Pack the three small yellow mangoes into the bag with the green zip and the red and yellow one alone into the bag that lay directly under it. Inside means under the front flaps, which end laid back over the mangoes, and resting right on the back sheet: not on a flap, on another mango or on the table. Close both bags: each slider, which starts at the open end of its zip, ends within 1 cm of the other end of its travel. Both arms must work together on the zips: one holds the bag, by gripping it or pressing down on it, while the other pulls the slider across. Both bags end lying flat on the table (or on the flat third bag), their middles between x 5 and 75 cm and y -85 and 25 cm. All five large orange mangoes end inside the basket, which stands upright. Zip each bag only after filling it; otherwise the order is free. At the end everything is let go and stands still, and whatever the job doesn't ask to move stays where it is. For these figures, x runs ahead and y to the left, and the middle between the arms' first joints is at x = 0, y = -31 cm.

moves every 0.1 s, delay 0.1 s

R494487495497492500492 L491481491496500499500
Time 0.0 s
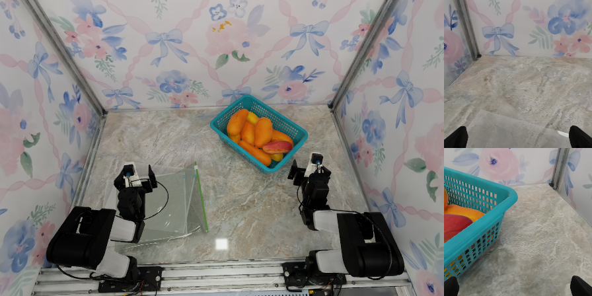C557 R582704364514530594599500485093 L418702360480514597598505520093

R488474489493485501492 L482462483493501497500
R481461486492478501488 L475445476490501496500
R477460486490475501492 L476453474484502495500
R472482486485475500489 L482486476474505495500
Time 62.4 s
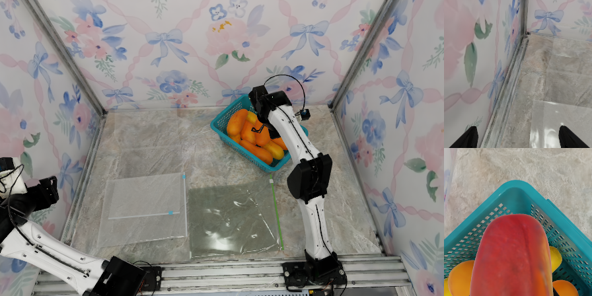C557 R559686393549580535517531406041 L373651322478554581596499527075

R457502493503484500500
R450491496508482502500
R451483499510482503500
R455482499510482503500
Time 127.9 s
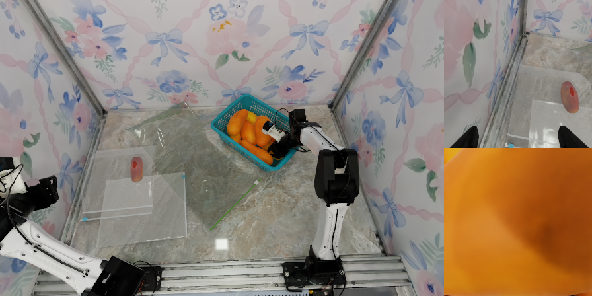C557 R554720393458588522563511577059 L373651322479554581596498526074

R500508502501501497492
R500506501500501498492
R501503501500500499492
R501501500500500499492
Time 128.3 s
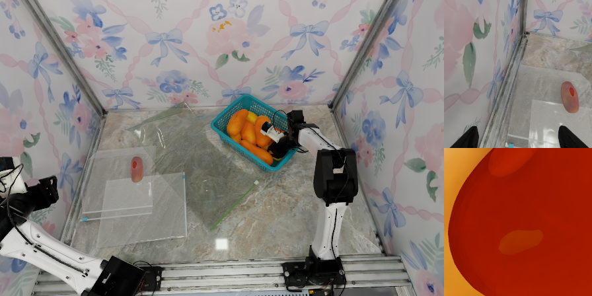C557 R554722394460589523564509577049 L373651322479554581596498526074

R500500500500500500492
R501499500500500500492
R501499500500500500492
R501499500500500500495
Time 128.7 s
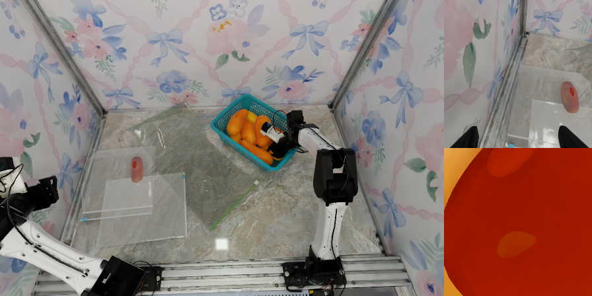C557 R554723394460589523564509577043 L373651322479554581596498526074

R501500500500500500495
R501487500500500500506
R501475500
R500464500
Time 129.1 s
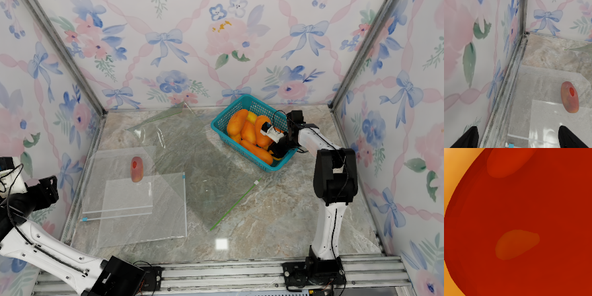C557 R554722394460589523564509576043 L373651322479554581596498526074

R500454500
R499448499
R499445497
R499435495
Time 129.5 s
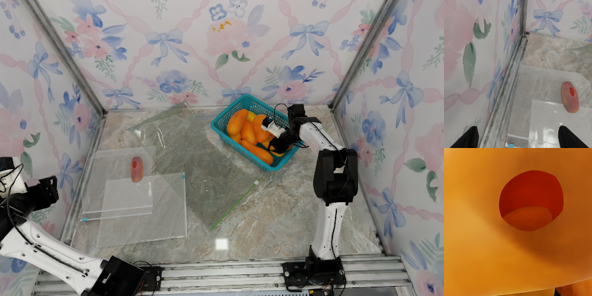C557 R554715395461590522564509576043 L373651322479554581596498526074

R499425494
R499417493
R498416491
R498440486
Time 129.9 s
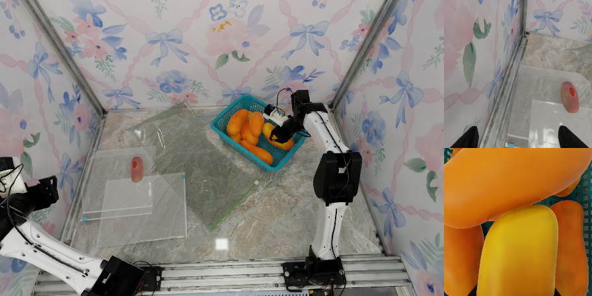C557 R554697398461589525564507576043 L373651322479554581596498526074

R498467483496499501500
R498492481493499501500
R498494485495499501500
R498493492
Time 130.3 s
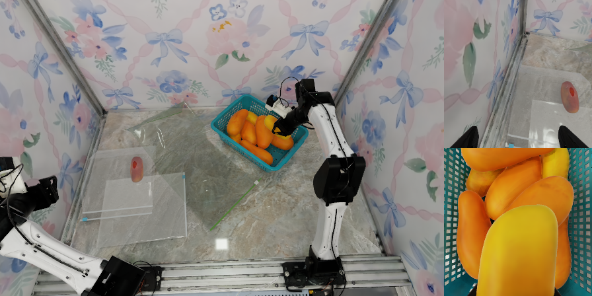C557 R555687396461589524564507576043 L373651322479554581596498526074

R498492495
R498491497
R498492498
R498494499
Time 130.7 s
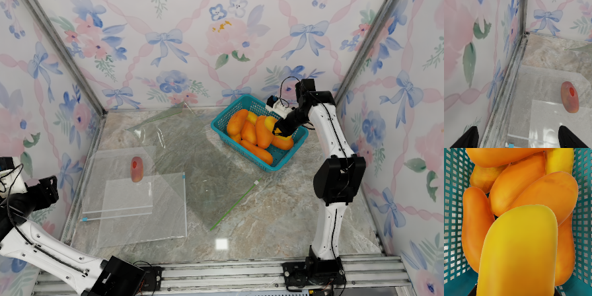C557 R555687395461590522564509576043 L373651322479554581596498526074

R498496499
R498495500
R498495500
R499496500
